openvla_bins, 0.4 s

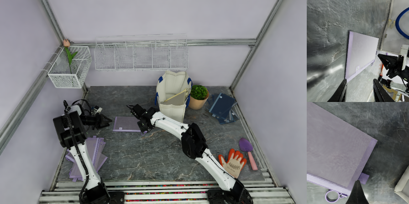R -42 153 997, -5 30 95, 89 -41 18, 0. L -284 132 985, 82 18 55, 53 -63 -57, 41. Camera 900, 0 -63 -78

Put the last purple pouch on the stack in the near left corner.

128 128 128 128 128 128 0 128 128 128 128 128 128 113
